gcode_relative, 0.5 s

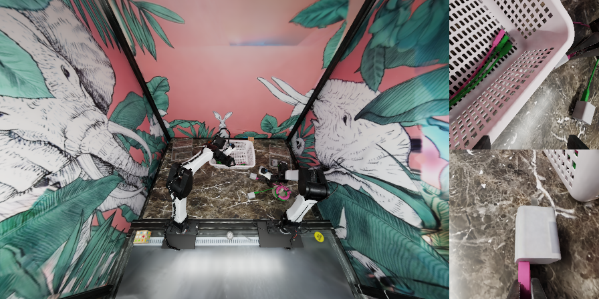R 312 -214 24, 26 75 -61, 95 -33 0, 8. L 366 7 160, 9 -62 -78, -68 -61 41, 62. Camera -119 63 900, 63 -1 -77, 0 -100 2

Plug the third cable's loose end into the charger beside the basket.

T1 G91 G1 X0.0 Y0.0 Z0.0 A0.0 B0.0 C0.0 S21.7
T2 G91 G1 X11.5 Y7.8 Z2.6 A3.7 B0.0 C4.0 S37.7
